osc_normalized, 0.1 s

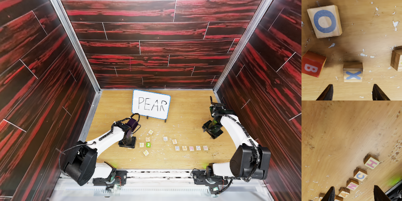R 228 -322 115, -1 0 -100, -84 -55 1, 51. L 178 204 45, -1 0 -100, -12 -99 0, 52. Camera -112 55 891, 63 0 -78, 0 -100 0

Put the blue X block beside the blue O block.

[0.000, 0.000, 0.000, 0.000, 0.000, 0.000, -0.10, 0.002, -0.001, -0.017, 0.000, 0.000, 0.000, -0.10]
